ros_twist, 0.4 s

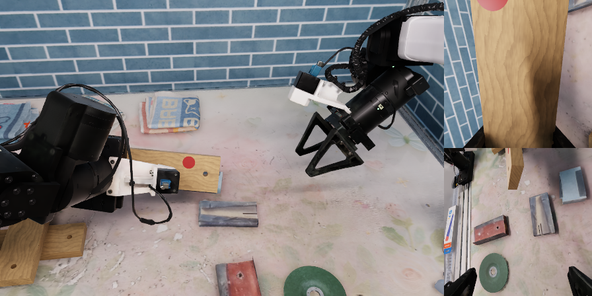R 313 -160 155, -24 72 -65, 91 -7 -41, 93. L 303 140 145, 78 -16 -60, -59 10 -80, 58. Camera -124 1 561, 75 -4 -66, -3 -100 3

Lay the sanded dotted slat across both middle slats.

right_twist: {linear: {x: 0.000, y: -0.008, z: 0.000}, angular: {x: 0.00, y: -0.03, z: 0.01}}
right_gripper: {position: 0.094}
left_twist: {linear: {x: -0.027, y: 0.127, z: -0.015}, angular: {x: -0.03, y: 0.46, z: 0.12}}
left_gripper: {position: 0.018}
